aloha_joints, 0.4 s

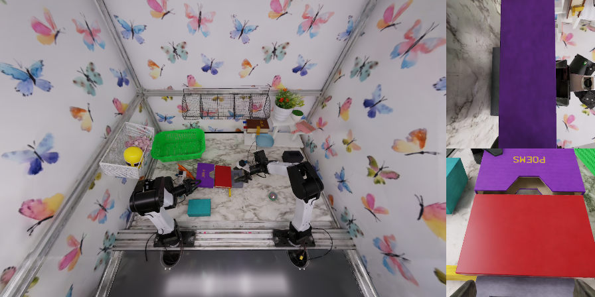R joints 21 113 64 -8 -59 -53, 335 -26 83, -4 91 -42, 100 4 -2, 74. L joints 12 100 14 56 68 -56, 279 207 77, 50 -84 -19, 2 -21 98, 30. Camera -124 59 888, 64 0 -77, 0 -100 0
[0.212, 1.749, 0.239, 0.974, 1.189, -0.986, 0.31, 0.358, 1.980, 1.110, -0.142, -1.036, -0.924, 0.77]

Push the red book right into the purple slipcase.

[0.212, 1.751, 0.240, 0.990, 1.191, -0.997, 0.00, 0.358, 1.980, 1.110, -0.142, -1.036, -0.924, 0.79]
